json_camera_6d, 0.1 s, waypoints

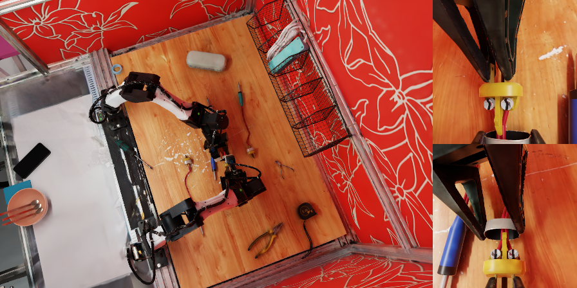R 53 103 1367, -19 -51 84, 97 -22 9, 14. L 32 53 1401, 43 81 40, -90 36 25, 35. Camera 1400, 1 -26 -97
{"right": {"position": [0.053, 0.103, 1.367], "rotation": [-0.139, -0.835, -0.533, 0.972, -0.218, 0.088], "gripper": 0.014}, "left": {"position": [0.032, 0.053, 1.401], "rotation": [-0.056, 0.463, -0.885, -0.900, 0.360, 0.246], "gripper": 0.035}}

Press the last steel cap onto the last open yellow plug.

{"right": {"position": [0.053, 0.104, 1.367], "rotation": [-0.142, -0.832, -0.537, 0.971, -0.222, 0.087], "gripper": 0.007}, "left": {"position": [0.036, 0.056, 1.396], "rotation": [-0.063, 0.445, -0.893, -0.896, 0.369, 0.247], "gripper": 0.025}}
